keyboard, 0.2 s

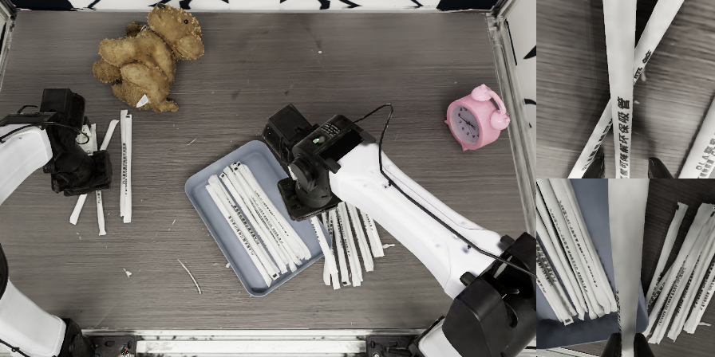R 72 724 196, 0 100 -1, 93 1 36, 7. L -340 826 263, 0 100 -3, 98 1 20, 27. Camera 843, 0 95 32, 100 0 0

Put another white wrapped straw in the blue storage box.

R> a29 f1 w1 q3 x3 L> f3
